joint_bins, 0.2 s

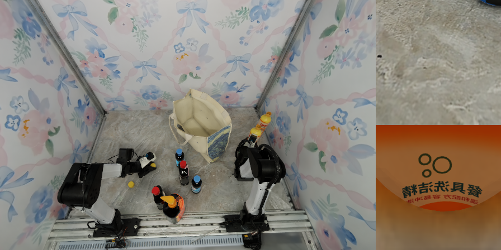R joints -2 112 25 80 31 2, 400 -412 102, 82 -57 -11, -57 -82 3, 47. L joints -4 98 33 5 42 49, 299 165 21, 31 -70 -64, -91 -41 1, 31. Camera -90 -32 918, 61 -1 -80, -3 -100 -1

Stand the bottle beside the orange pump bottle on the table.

128 128 128 128 128 128 8 128 128 128 128 128 128 0
